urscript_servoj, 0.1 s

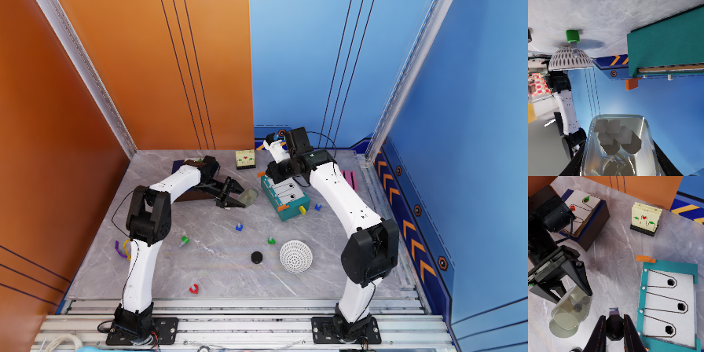R joints 22 103 101 -48 -17 -6, 424 -84 250, 48 50 -72, 60 -79 -15, 15. L joints -18 135 110 -62 76 -88, 391 12 135, -28 -93 -26, 95 -31 9, 45. Camera -134 -58 879, 65 0 -76, 0 -100 0
servoj([0.3827, 1.7896, 1.7610, -0.8354, -0.2971, -0.1019]) # right
rq_move(213) # right
servoj([-0.3087, 2.3580, 1.9256, -1.0820, 1.3204, -1.5348]) # left
rq_move(131) # left

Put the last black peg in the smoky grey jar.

servoj([0.4119, 1.6381, 1.5676, -0.6247, -0.3836, -0.0782]) # right
rq_move(255) # right
rq_move(160) # left
